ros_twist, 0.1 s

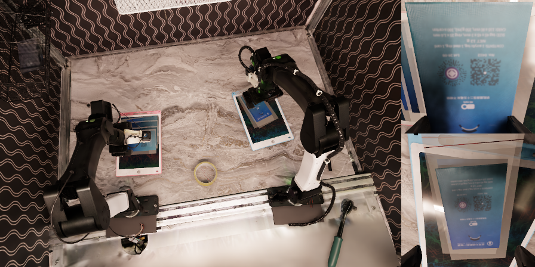R 364 -208 71, -1 -1 -100, 34 -94 0, 92. L 238 303 64, 12 -16 -98, -99 1 -12, 75. Camera -25 36 918, 31 -1 -95, -7 -100 -2

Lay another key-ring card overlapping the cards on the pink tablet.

right_twist: {linear: {x: 0.000, y: 0.000, z: 0.000}, angular: {x: 0.00, y: 0.00, z: 0.00}}
right_gripper: {position: 0.092}
left_twist: {linear: {x: 0.000, y: 0.000, z: 0.000}, angular: {x: 0.00, y: 0.00, z: 0.00}}
left_gripper: {position: 0.062}
